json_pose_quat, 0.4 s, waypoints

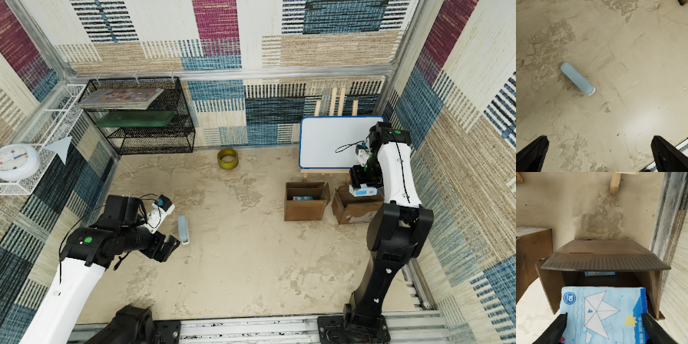R 382 -389 179, 10 -2 -100, 4 -100 3, 63. L 218 232 210, 45 -25 -86, -54 -84 -4, 91. Camera -108 -48 901, 62 1 -79, -2 -100 -3
{"right": {"position": [0.382, -0.389, 0.179], "rotation": [0.013, 0.999, 0.021, 0.048], "gripper": 0.063}, "left": {"position": [0.218, 0.232, 0.210], "rotation": [0.058, 0.923, -0.276, 0.262], "gripper": 0.091}}

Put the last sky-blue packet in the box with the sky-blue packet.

{"right": {"position": [0.390, -0.390, 0.106], "rotation": [0.006, 0.999, 0.021, 0.023], "gripper": 0.022}, "left": {"position": [0.218, 0.233, 0.210], "rotation": [0.057, 0.923, -0.276, 0.262], "gripper": 0.092}}
